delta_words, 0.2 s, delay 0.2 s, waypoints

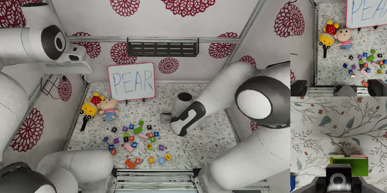R 198 808 435, 0 100 0, 100 0 -1, 29. L -314 422 454, 0 100 0, 100 0 2, 78. Camera 888, 0 77 64, 100 0 0

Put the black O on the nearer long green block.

R right 3 down 9 away 1 tipaway 0 close 10 L right 0 tipaway 0 open 1
